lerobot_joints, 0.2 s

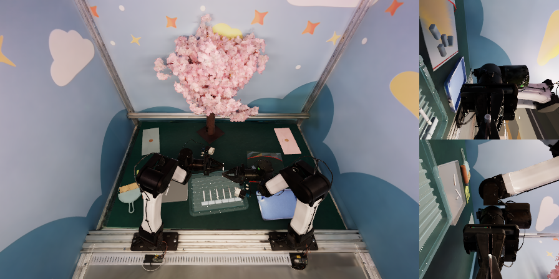R joints 27 108 30 77 -63 -89, 262 -11 136, 3 100 -2, 4 1 100, 4. L joints -23 117 45 72 70 -90, 312 5 134, -5 -100 -1, 2 -1 100, 4. Camera -128 66 883, 63 0 -77, 0 -100 0
{"right_j1.pos": 26.5, "right_j2.pos": 108.4, "right_j3.pos": 30.3, "right_j4.pos": 77.1, "right_j5.pos": -62.5, "right_j6.pos": -89.0, "right_grip.pos": 4, "left_j1.pos": -22.6, "left_j2.pos": 117.2, "left_j3.pos": 44.9, "left_j4.pos": 72.0, "left_j5.pos": 69.8, "left_j6.pos": -90.4, "left_grip.pos": 4}

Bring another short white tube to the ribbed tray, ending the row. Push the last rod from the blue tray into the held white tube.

{"right_j1.pos": 26.4, "right_j2.pos": 108.5, "right_j3.pos": 30.5, "right_j4.pos": 76.9, "right_j5.pos": -64.1, "right_j6.pos": -89.1, "right_grip.pos": 2, "left_j1.pos": -22.1, "left_j2.pos": 116.9, "left_j3.pos": 44.4, "left_j4.pos": 72.2, "left_j5.pos": 68.3, "left_j6.pos": -90.5, "left_grip.pos": 3}
